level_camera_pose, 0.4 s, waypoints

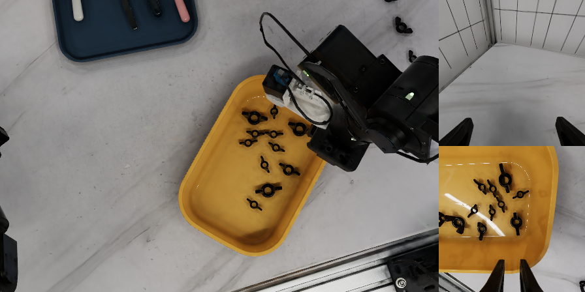R 138 682 122, -16 98 6, 50 3 87, 19. L -395 673 131, -57 32 76, 79 -3 61, 92. Camera 772, -1 99 15, 100 1 0
R534670280484598506550503587019 L401668283443532576579497561092

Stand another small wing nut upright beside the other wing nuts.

R522671276491599505550500587020
